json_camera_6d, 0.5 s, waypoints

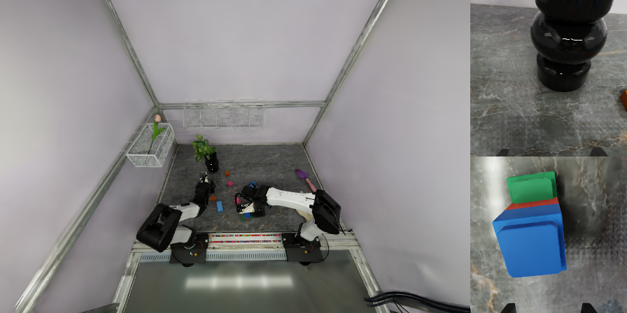R 122 327 809, -1 63 77, -7 -77 63, 47. L -184 164 910, -6 -43 90, 100 -9 2, 55. Camera 900, 0 -63 -78
{"right": {"position": [0.122, 0.327, 0.809], "rotation": [-0.997, 0.051, -0.055, -0.074, -0.772, 0.631], "gripper": 0.047}, "left": {"position": [-0.184, 0.164, 0.910], "rotation": [-0.070, -0.899, -0.431, 0.996, -0.089, 0.025], "gripper": 0.055}}

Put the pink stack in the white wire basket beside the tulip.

{"right": {"position": [0.191, 0.295, 0.804], "rotation": [-0.921, -0.388, 0.039, 0.333, -0.729, 0.598], "gripper": 0.048}, "left": {"position": [-0.149, 0.170, 0.919], "rotation": [0.047, -0.989, -0.142, 0.995, 0.059, -0.081], "gripper": 0.054}}
